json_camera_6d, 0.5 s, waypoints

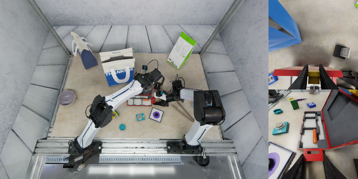R 150 81 888, -83 22 51, 3 -90 43, 46. L 60 -40 840, -2 -10 99, 100 3 2, 26. Camera 850, 0 -43 -90
{"right": {"position": [0.150, 0.081, 0.888], "rotation": [-0.550, -0.374, -0.747, 0.029, -0.902, 0.431], "gripper": 0.046}, "left": {"position": [0.060, -0.040, 0.840], "rotation": [0.028, -0.995, -0.101, 0.999, 0.026, 0.025], "gripper": 0.026}}

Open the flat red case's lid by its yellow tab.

{"right": {"position": [0.151, 0.083, 0.890], "rotation": [-0.571, -0.363, -0.736, 0.021, -0.903, 0.429], "gripper": 0.000}, "left": {"position": [0.060, -0.044, 0.851], "rotation": [0.021, -0.996, -0.089, 1.000, 0.020, 0.017], "gripper": 0.025}}
